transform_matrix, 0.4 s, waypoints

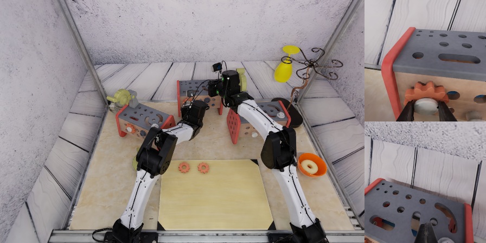R 663 -27 220, 88 36 -32, 38 -92 0, 0. L 609 87 126, 95 18 -25, 19 -98 0, 26. Camera -125 94 848, 65 2 -76, 1 -100 -2
right matrix: 0.293 0.381 0.877 0.663 0.120 -0.925 0.362 -0.027 0.949 -0.001 -0.316 0.220; gripper: 0.000
left matrix: 0.243 0.190 0.951 0.609 0.049 -0.982 0.184 0.087 0.969 0.002 -0.248 0.126; gripper: 0.026

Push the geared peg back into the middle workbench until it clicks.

right matrix: 0.334 0.381 0.862 0.667 0.135 -0.924 0.357 -0.027 0.933 -0.002 -0.360 0.190
left matrix: 0.252 0.160 0.954 0.612 0.044 -0.987 0.154 0.078 0.967 0.003 -0.256 0.126; gripper: 0.009
